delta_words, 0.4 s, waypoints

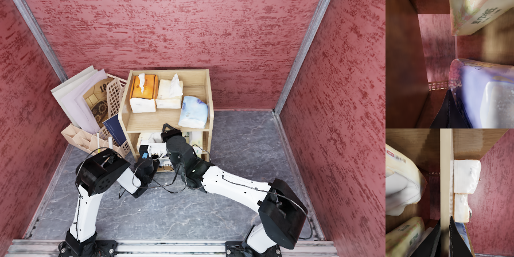R -99 587 490, -36 9 93, -3 -100 8, 14. L -157 823 575, 23 12 97, -5 99 -11, 0. Camera 905, 0 77 64, 100 0 0

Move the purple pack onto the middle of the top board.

R tipaway 0 close 4 L right 4 down 25 near 4 tipnear 7 cw 1 tipleft 1
